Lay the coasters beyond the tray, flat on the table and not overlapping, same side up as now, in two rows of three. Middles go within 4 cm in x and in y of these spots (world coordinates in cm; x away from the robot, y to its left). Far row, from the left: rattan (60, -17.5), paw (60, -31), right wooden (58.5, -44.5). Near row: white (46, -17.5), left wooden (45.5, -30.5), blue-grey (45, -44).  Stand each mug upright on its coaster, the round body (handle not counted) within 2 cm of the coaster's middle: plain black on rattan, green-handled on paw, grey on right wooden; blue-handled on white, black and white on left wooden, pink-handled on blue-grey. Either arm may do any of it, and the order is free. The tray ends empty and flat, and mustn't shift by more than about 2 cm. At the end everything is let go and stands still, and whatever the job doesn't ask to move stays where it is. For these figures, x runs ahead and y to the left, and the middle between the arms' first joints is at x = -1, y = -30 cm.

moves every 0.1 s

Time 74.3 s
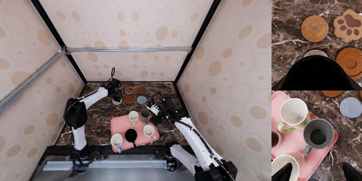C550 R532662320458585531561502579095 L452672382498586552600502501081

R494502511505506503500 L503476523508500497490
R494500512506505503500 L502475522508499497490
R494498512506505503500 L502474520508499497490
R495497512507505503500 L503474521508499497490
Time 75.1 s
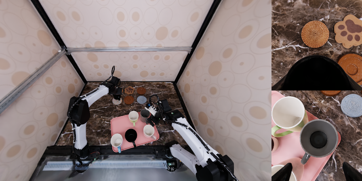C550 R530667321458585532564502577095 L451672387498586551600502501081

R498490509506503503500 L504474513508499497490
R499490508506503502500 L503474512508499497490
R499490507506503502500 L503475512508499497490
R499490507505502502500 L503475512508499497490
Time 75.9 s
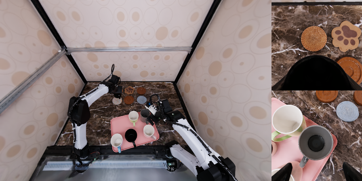C550 R529665323457582538566499575095 L452669389499584554600501501081

L500490504504499499490
L500492502
L499493501
L499495499
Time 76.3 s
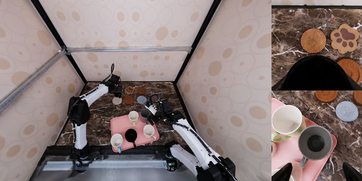C550 R529665324457582538566499575095 L452667391500583556600500501081

L499495499
L499497499
L499501498
L500504498
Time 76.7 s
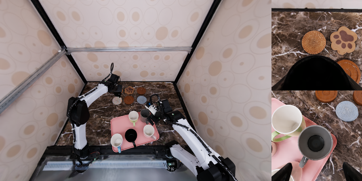C550 R529665324458582538566499575095 L452665391499582558600499502081

L500504498
L500505498
L500505498
L500504498
L500503498
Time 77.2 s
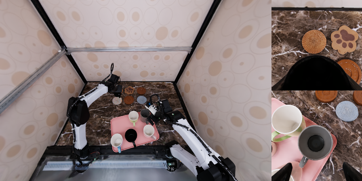C550 R529665324458582538566499575095 L452666391499582557600500502081

hold
hold
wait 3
L499504514
L498508529
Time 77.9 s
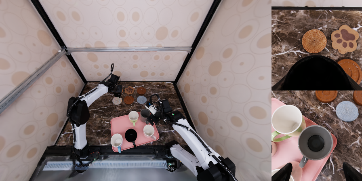C550 R529665324458582538566499575095 L452666391499582558600500502081

L498510534
L496520541
L495531539496502502490
L497535540495503502490
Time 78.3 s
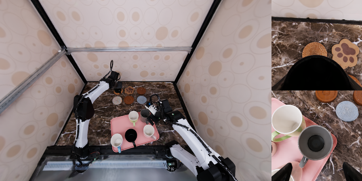C550 R529665324458582538566499575095 L451666405498579561600498505081

L498540533494504502490
L499543525494504501490
L500546514494504501490
L501547508494504501490
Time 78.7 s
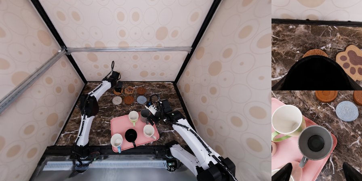C550 R529665324458582538566499575095 L449675412497580560600500505081

L502536505496504500490
L503528505497503500490
L502524503497503500490
L501523503497503500490
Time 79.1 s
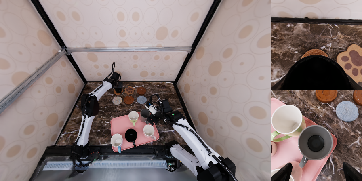C550 R529665324458582538566499575095 L450677413498580560600500504081

L501524503496503500490
L501524502496503500490
L501522501496502500515
L501513501498502500515
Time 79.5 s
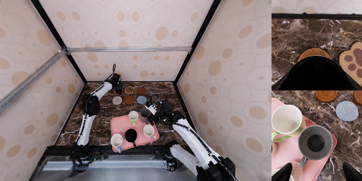C550 R529665324458582538566499575095 L450682413499581558600500503089

L501491493500501500512
L500480481
L499471469497503501500
L500460462497507501500
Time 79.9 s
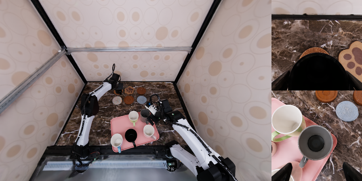C550 R529665324458582538566499575095 L449679411500581559600500501095

L501460466498507500500
R498507503500498500500 L502470459497513501500
R496515506500496500500 L503484450494518502500
R495516507500496500500 L503496454493517503500
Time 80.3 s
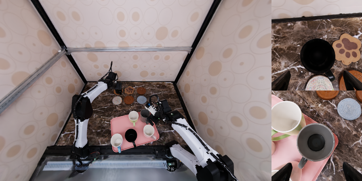C550 R529669323458584536565500576095 L449668401506581559599500490095

R492515510501495501500 L505493455495519502500
R488512514503495503500 L506491454497521501500
R488510513504495503500 L505493455496519501500
R485511513503496503500 L505491454497520501500
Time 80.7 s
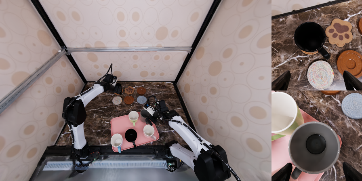C550 R528675326458585533563500578095 L450666390515582555596501472095

R481509515504497503500 L505493453498521501500
R482507515504497503500 L503499452497519501500
R483508515503499503500 L504499451497520501500
R484507516503501503500 L504498450497521501500
